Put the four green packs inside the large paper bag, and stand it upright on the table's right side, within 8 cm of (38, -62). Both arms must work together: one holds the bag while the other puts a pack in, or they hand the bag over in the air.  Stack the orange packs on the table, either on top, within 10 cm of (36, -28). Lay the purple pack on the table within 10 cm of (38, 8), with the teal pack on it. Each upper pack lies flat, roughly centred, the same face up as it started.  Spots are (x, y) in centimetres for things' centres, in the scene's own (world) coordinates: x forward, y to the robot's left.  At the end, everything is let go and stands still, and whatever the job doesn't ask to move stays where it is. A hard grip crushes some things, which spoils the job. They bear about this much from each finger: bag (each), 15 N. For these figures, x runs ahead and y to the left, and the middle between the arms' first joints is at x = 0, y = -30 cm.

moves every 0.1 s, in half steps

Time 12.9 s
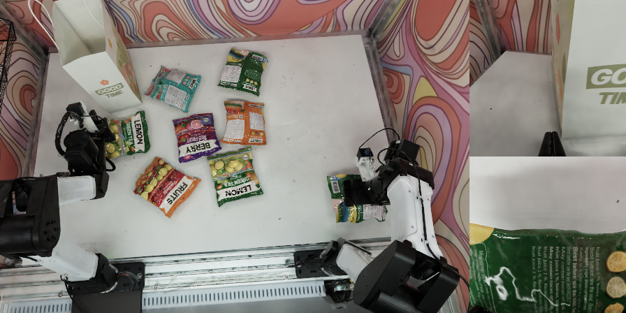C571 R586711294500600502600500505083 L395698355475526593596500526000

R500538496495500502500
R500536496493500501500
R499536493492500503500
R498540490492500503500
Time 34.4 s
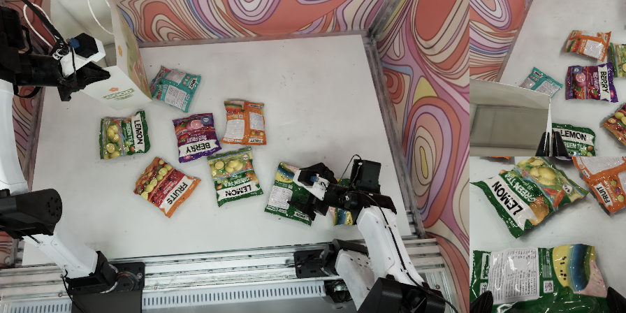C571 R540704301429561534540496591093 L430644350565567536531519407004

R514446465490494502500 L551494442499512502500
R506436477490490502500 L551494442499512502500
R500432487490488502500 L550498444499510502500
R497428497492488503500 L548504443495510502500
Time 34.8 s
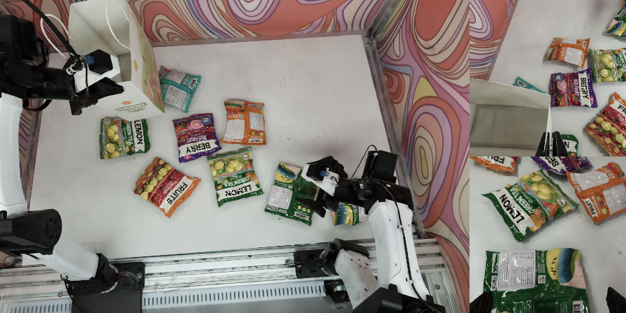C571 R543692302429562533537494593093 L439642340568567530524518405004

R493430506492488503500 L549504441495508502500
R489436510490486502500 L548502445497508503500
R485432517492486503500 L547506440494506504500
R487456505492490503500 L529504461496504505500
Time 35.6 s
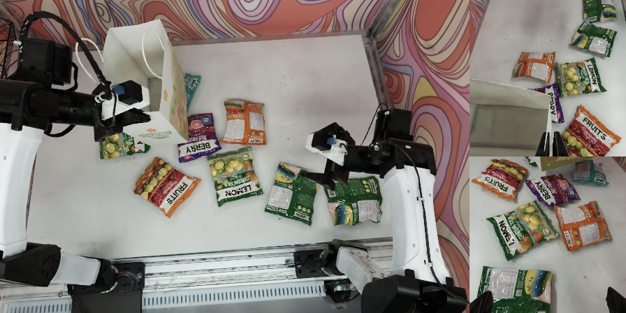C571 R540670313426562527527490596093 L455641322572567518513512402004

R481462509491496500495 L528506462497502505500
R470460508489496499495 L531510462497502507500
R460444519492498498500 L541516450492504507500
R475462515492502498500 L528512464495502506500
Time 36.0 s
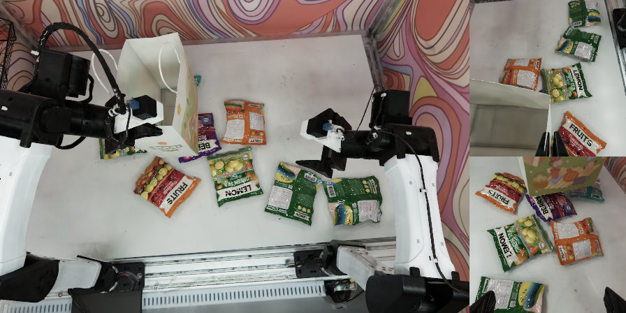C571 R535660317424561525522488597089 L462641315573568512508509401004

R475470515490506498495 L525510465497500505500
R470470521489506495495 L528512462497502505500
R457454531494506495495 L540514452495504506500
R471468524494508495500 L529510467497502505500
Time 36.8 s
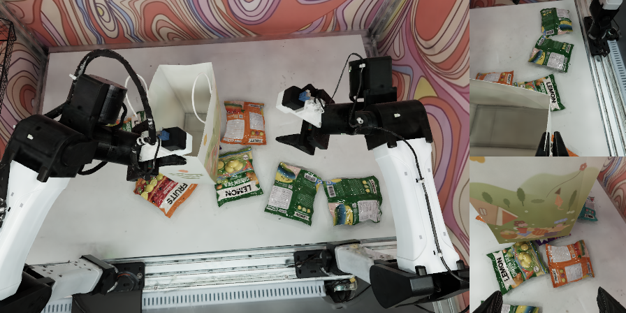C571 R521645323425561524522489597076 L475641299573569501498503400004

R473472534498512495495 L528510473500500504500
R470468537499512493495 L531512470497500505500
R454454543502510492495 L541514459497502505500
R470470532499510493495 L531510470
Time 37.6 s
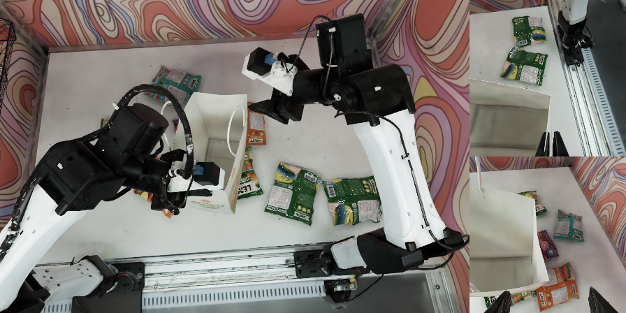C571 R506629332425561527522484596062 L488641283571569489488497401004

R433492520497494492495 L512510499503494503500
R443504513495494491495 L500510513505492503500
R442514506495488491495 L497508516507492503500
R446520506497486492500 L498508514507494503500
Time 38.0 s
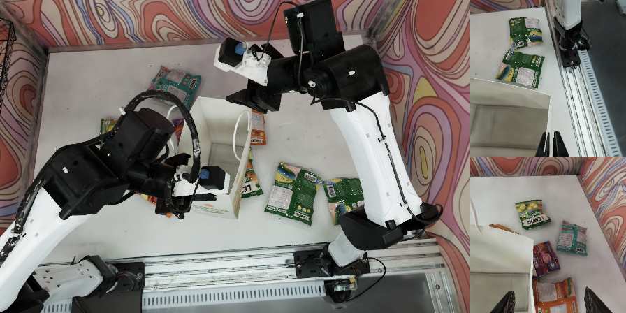C571 R495627334424561522515484598056 L489642282571569489489496401004

R447522504497484492500 L498508514507494503500
R464522501496488494500 L499508513505496503500
R471520502498490495500 L498506508
R475516497498490495500 L500502504
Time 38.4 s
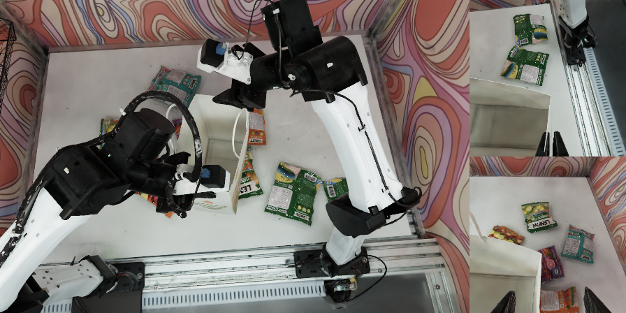C571 R488628334424563516509485599055 L489643284571570492491498400004

R470512499502488496500
R470516499499488497500
R474520499497488497500
R478518501497490497500
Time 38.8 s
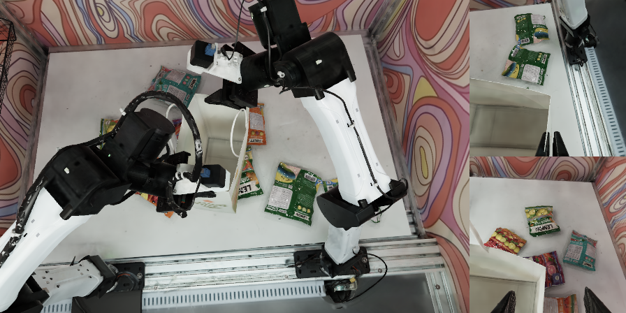C571 R484628334423563513504485599055 L489643284571571493491498400004

R478516499499490497500
R479516497497490497500
R481516498497492497500
R487516500499494497500
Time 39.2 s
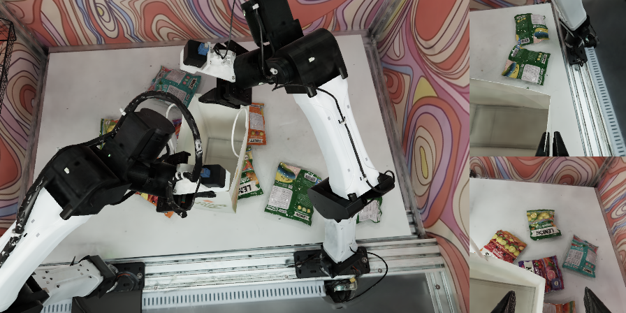C571 R481628333422562510500484599055 L489643284571571493491498400004

R495520497496496494500
R496518498498496495500
R496512500
R496516500
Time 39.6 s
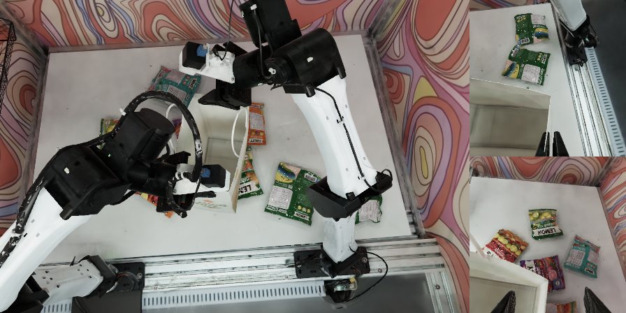C571 R481629333423563509499484599055 L489643284571571493491498400004

R497516503
R498514504
R498512504
R498510504
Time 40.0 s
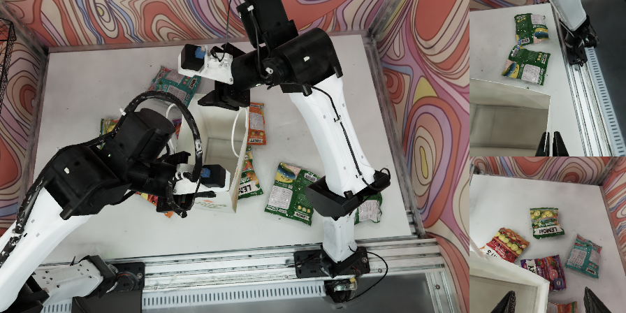C571 R480630333423564508498485599055 L489643284571571493491498400004

R501504503
hold
hold
R502494501
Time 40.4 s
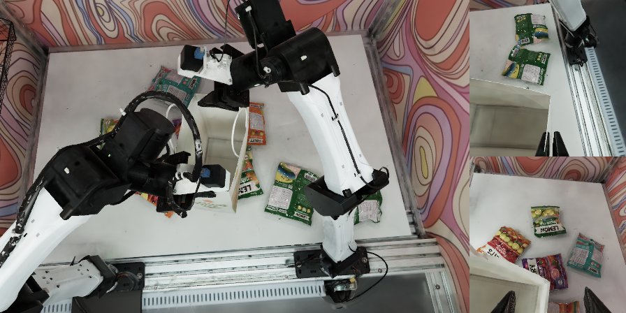C571 R480631333424564507498486599055 L489643284571570493491498400004

R502494501
R502494501
R502494501
R502494501
R502494501
R500494500
R500494500
R500494500
R500494500
R503512499496502498500
R505528498490502493500
R509542495487502490495
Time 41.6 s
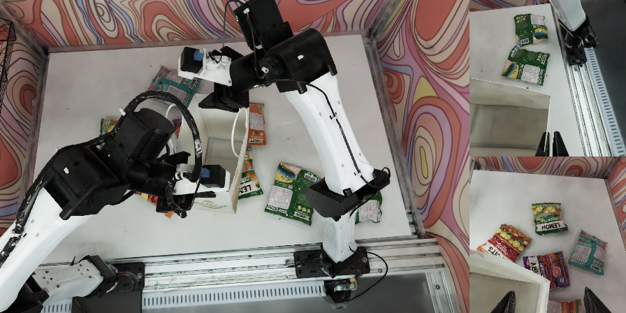C571 R480634333425566506498488599054 L489643284571570492491498400004

R511540496487500490495
R511540496487500490495
R511528496489500490495
R511532496489500490495
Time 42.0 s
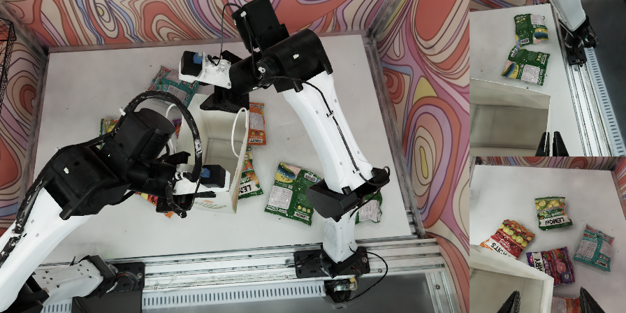C571 R481637333427569504497492600047 L489643284571570492491498400004

R511536496487502490500
R509540500487502490500
R510540498487502490500
R509528500490500493500
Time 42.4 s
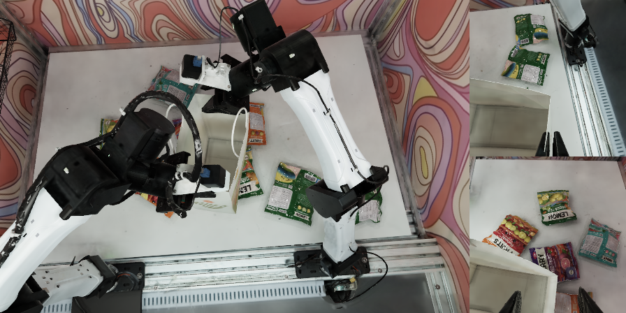C571 R482641333430571502498495600045 L489643284571570492491498400004

R507524499492500494495
R507518499494500495495
R507518499493500497495
R507518499493500497495
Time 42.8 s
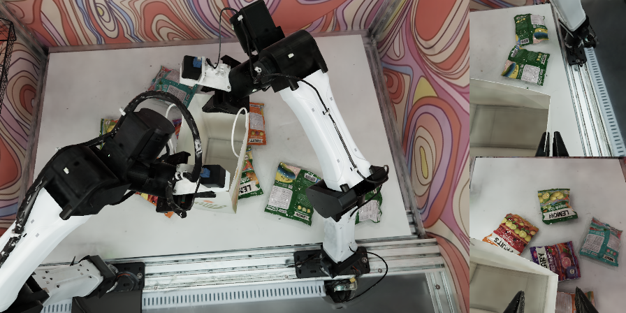C571 R482642333430572501497496600039 L489643284571570492491498400004

R507516499493500497495
R505510498495500497495
R505510498495500497495
R505508498495500497495
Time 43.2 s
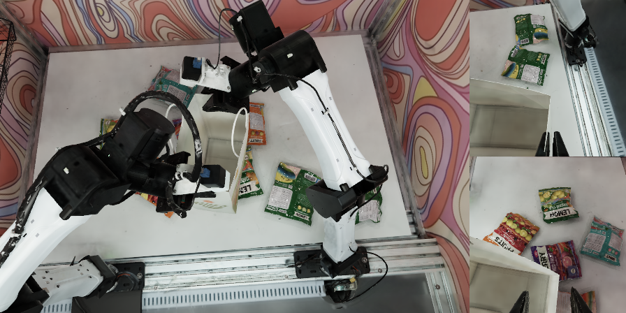C571 R482642333430572501497496600032 L489643284571570492491498400004

R505508498495500497495
R505506498495500497495
R503506499496500498495
R500506500496500498495
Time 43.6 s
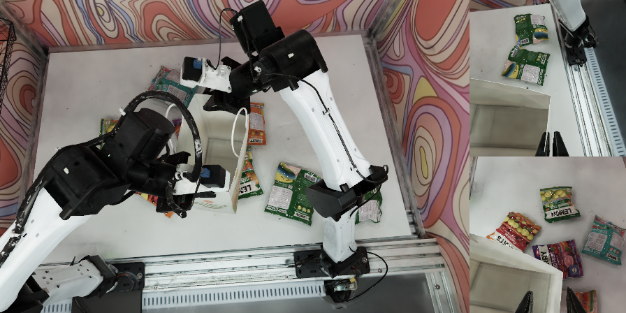C571 R482642332431572500497497600025 L489643284571570492491498400004

R499506502496500498495
R499506502496500498495
R499506502496500498495
R500506500498500499495
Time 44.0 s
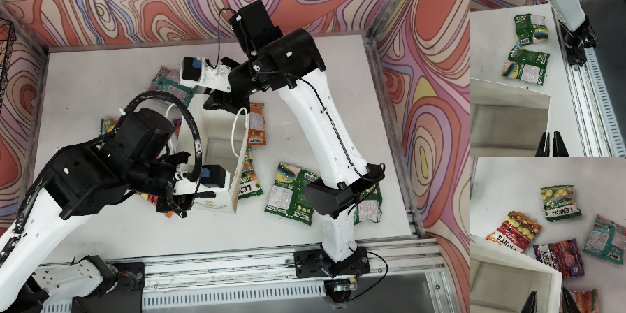C571 R482643332431573499497499600018 L489643284571570492491498400004

R500502500500500500495
R500498500500500500495
R500498500500500500495
R500496500500500500495
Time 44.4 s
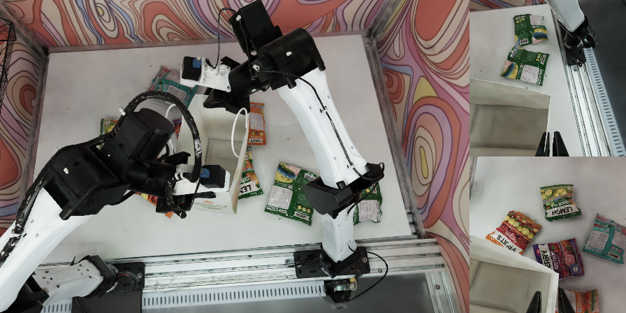C571 R482643333432573499497498600011 L489642283571570492491498400004

R501498498500500500495
R499498497499500502495
R500498496499500502495
R502500496499500502495 L498502504
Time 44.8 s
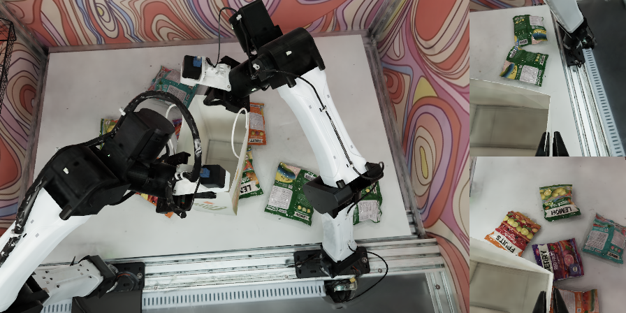C571 R482644333431573499498499600004 L489642283571570491491497400004

R503498495
R504494495
R503492497503500499508
R503492497
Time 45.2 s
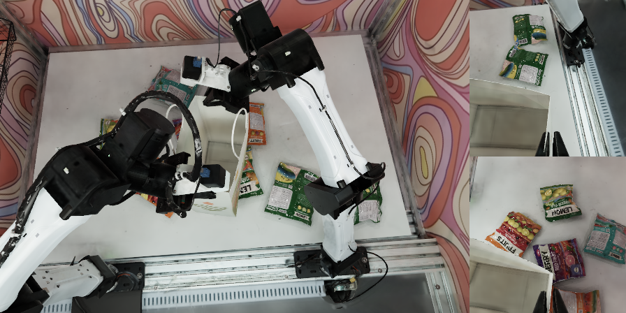C571 R482644333431573499498499600004 L489642283571570491491497400004

R503492497
R502496496
R502496496
R502496496 L499502502502498501540
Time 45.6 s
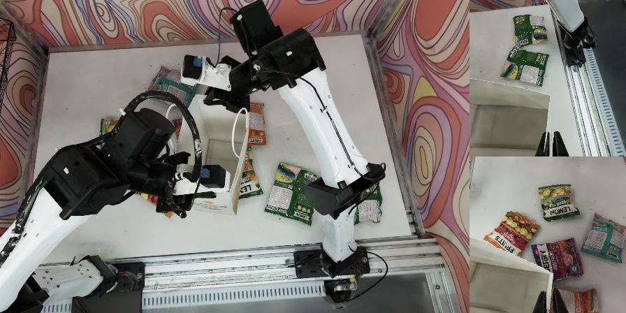C571 R482643333431573500498498600004 L489642284571570492491498400012

R502498496 L499502502500498500540
L498502499498498499525
R496500505 L500502496
R495498506 L498502495
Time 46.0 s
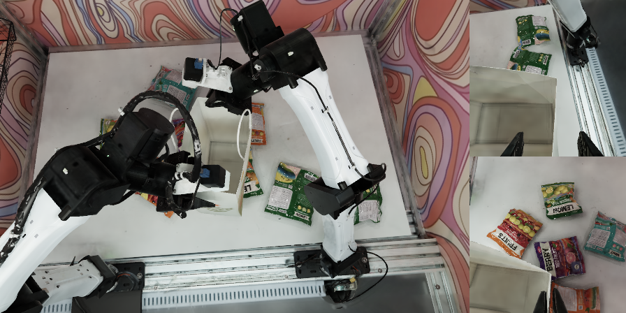C571 R483643332432574499497499600003 L489642284571570494491500400044

R495498506 L500504496
R496500505 L500504496
R496504505 L501504498
R496506505
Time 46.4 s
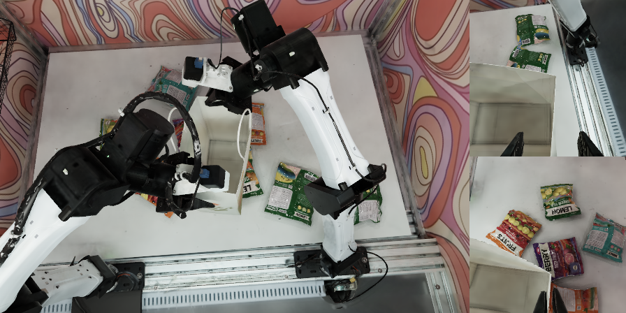C571 R483642332432573500497498600003 L488643284571570493491499400044

R496506505
R496506505 L496470498501500498500
R497506503 L492440498
R497506501 L489432499503502497500
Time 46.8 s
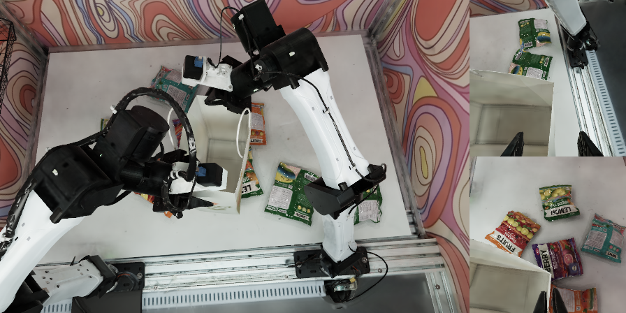C571 R483642332431573500498498600003 L488636284573568496492502400044

R497508501 L487430499501500498500
R499508502 L482442496497500503500
R500506500 L485450495
L476466500491488505500
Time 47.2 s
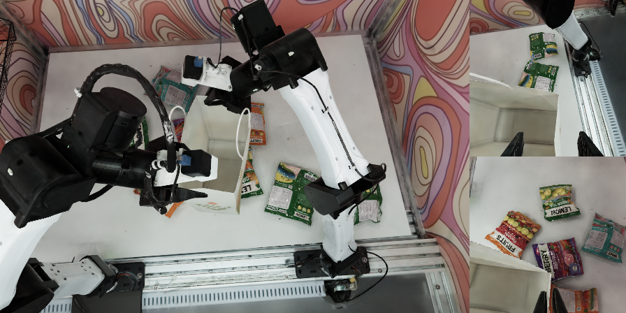C571 R483643332431573500498498600003 L486623286575566500495506400044

L466488502485474508500
L460508510482460511507
L457510517484450510507
L454512518486444511507
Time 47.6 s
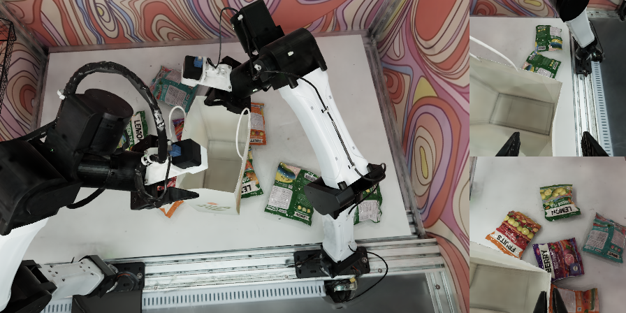C571 R483643332431573500498499600003 L481624286572569506512497401051

L455514525487442509500
L460514534489440510505
L463518538489440510500
L463516538490438508505
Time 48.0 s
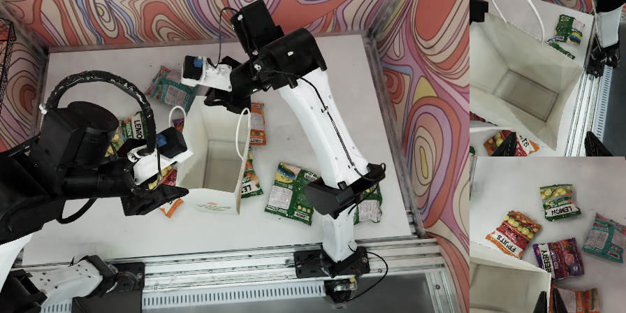C571 R483643332431573499498499600003 L474626288565573520538491408056

L461516537490438508500
L459514536490438508505
L460512534491440509500
L459516532489440510505
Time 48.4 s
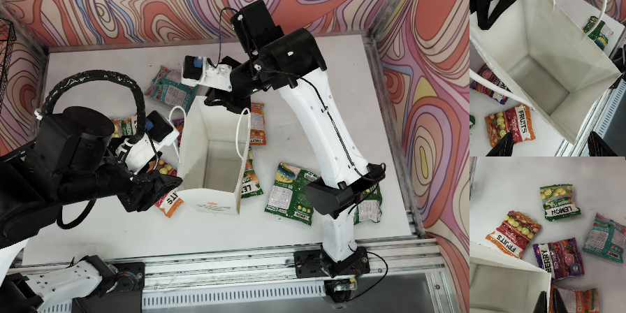C571 R483643332431573499498499600003 L469628292555577533563487423062

L456518528489440510500
L449526529486440511505
L445532532485440513500
R529494505500512500500 L440546538484446515506
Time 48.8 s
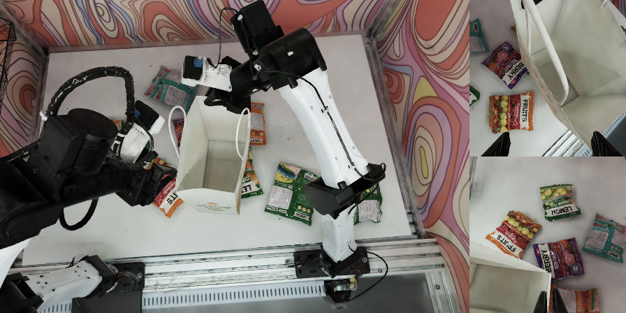C571 R483644332432573499498499600003 L464630296544580540581484443068

R558490509500522500500 L438556544483450517505
R576476511504530502500 L440560545483458517500
R585444515515536505500 L444560545484466515500
R584434515520536505500 L447564548485474513500
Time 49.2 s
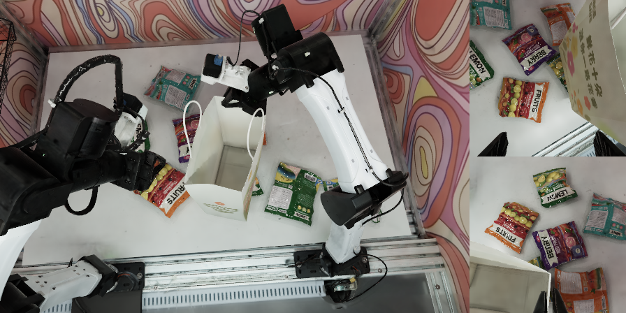C571 R493646334433574504511504599003 L454639301531587540592484464071

R582444514518536504500 L448570551485478513500
R564460514513530501500 L465552543489486510500
R565468517511530501500 L471552544490490508507
R569468519512532499500 L472556546488492508507
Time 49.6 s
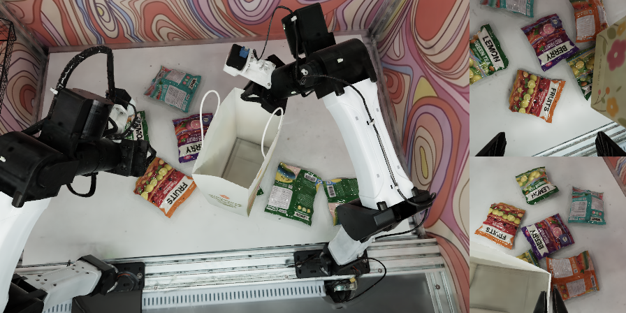C571 R502642336434573514523502597003 L448647307523590537596485475074

R579466515510536498500 L463570551484492510500
R569462512512530499500 L474558543487496509500
R568460510512530499500 L474558543490496508500
R571464509512532499500 L469560543488496508500
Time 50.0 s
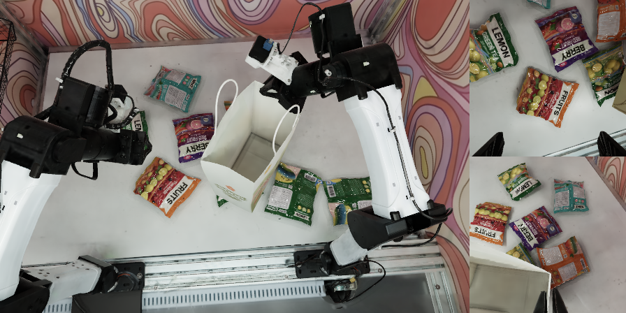C571 R512640338437574524536501593003 L442656313519593531598486483077

R582466509510536498500 L459568550485492508500
R569466508510530498500 L470558541487494509500
R568464510512530497500 L471562539487496509507
R571468509511532496500 L468562540487496509507
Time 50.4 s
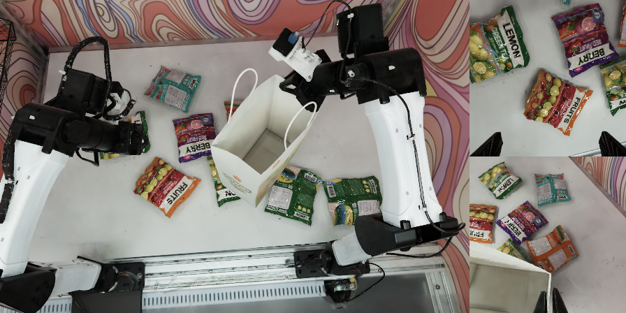C571 R524639341441574533551501586003 L436665319514596525599488491082

R582470509511536496500 L456572548482492509500
R570470506511530496500 L464562539485494508500
R570470506511530496500 L465564537485494508500
R572472507511532496500 L463562536485494508500
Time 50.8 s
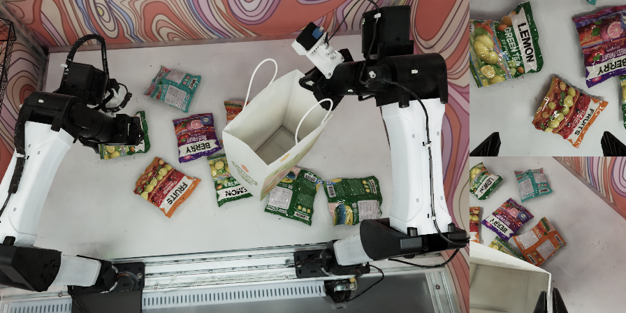C571 R534638342447574541562501578003 L430674325511597520599489498083

R582474509511536496500 L456572543482492509505
R570474506511530496500 L462564535482494509500
R567474507511530496500 L463560536484494510506
R572476507511532496500 L461554541486494511500
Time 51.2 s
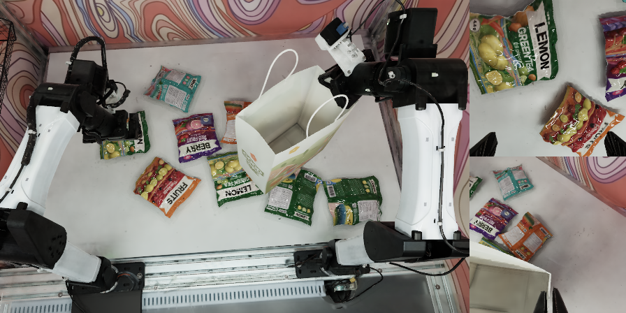C571 R545638344454574548573501569003 L425684331509599511599491505090

R583478507511536494500 L453560549486492511500
R570476506511530494500 L457552540486494511500
R569476508511530494500 L457556535486494511500
R571478509511532494500 L456556537485492513500
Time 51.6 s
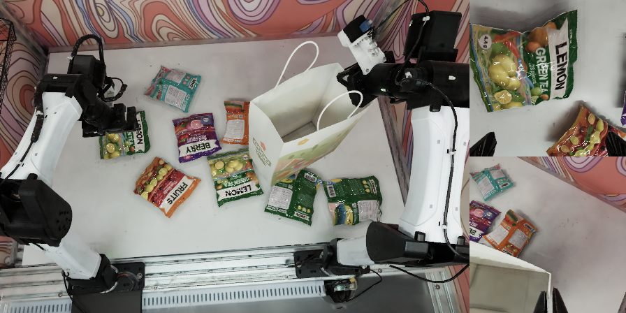C571 R555638346461575554582501558003 L420692337507600506599492511090

R584482508511536494500 L449564543483490514500
R570478506512530492500 L454558532483492512500
R574476508512532492500 L467538513486496511500
R582474509512536492500 L482516501491500509500
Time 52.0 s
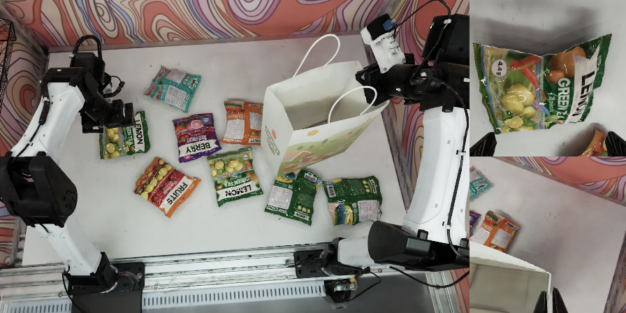C571 R565640348469575558588500547003 L415700343505600501599495516090

R588478510510538492500 L490504498494502508500
R599480511510542492500 L491504496494502508500
R598484512510542492500 L492506494492502507500
R595486513509542491500 L491506496492502507500
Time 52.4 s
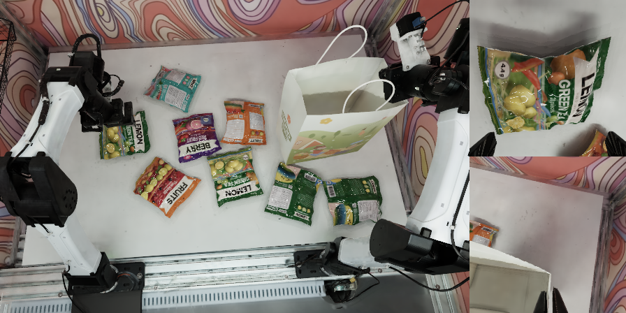C571 R580640349482575564596499528003 L414699343504600502599496516090

R596496516509542491500 L492508494492502507500
R597504519509542491500 L493510490491502505500
R590510520506538492500 L496508489494500504500
R571528518506530492500 L499504493
